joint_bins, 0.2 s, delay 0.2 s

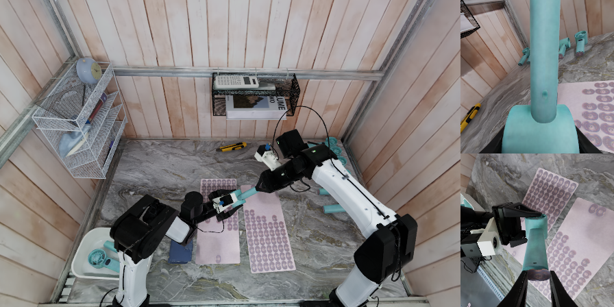R joints 24 99 95 -64 -24 0, 333 -82 219, 14 52 -84, 50 -77 -39, 28. L joints -30 116 38 69 32 27, 352 -5 107, 46 -88 -12, -84 -38 -38, 52. Camera -93 48 896, 64 -3 -76, -2 -100 3

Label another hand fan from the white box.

128 128 128 128 128 128 66 128 128 128 128 128 128 30
